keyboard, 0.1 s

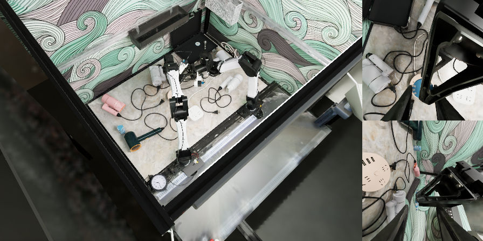R 26 1218 943, -91 19 -36, -14 -98 -16, 53. L 6 1221 929, 32 86 40, 79 -1 -61, 39. Camera 1401, 1 89 45, 100 -1 0

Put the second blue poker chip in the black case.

L> x3
